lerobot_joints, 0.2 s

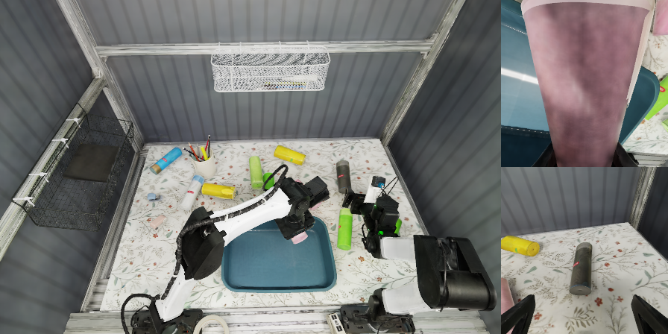R joints -5 84 18 50 0 4, 377 -336 129, 96 -9 -28, -11 -99 -7, 97. L joints -60 123 110 -68 1 -82, 234 -87 125, 6 -16 -99, 39 -90 17, 40. Camera -123 50 893, 63 0 -78, -2 -100 -2
{"right_j1.pos": -5.2, "right_j2.pos": 83.8, "right_j3.pos": 17.9, "right_j4.pos": 50.1, "right_j5.pos": 0.3, "right_j6.pos": 3.6, "right_grip.pos": 100, "left_j1.pos": -59.9, "left_j2.pos": 122.7, "left_j3.pos": 110.4, "left_j4.pos": -68.3, "left_j5.pos": 1.5, "left_j6.pos": -82.1, "left_grip.pos": 41}

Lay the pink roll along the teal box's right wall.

{"right_j1.pos": -5.2, "right_j2.pos": 83.8, "right_j3.pos": 17.9, "right_j4.pos": 50.1, "right_j5.pos": 0.3, "right_j6.pos": 3.6, "right_grip.pos": 100, "left_j1.pos": -64.5, "left_j2.pos": 122.1, "left_j3.pos": 109.9, "left_j4.pos": -65.5, "left_j5.pos": 2.8, "left_j6.pos": -77.4, "left_grip.pos": 28}
